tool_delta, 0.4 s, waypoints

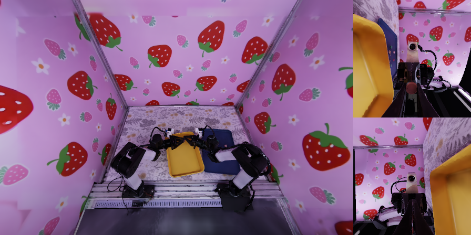R 60 722 407, -90 3 44, 2 100 -3, 2. L 42 721 385, 97 1 24, 1 -100 3, 20. Camera 889, 0 78 63, 100 0 0

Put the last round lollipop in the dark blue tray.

R500498500501500499498 L500500500500500500512
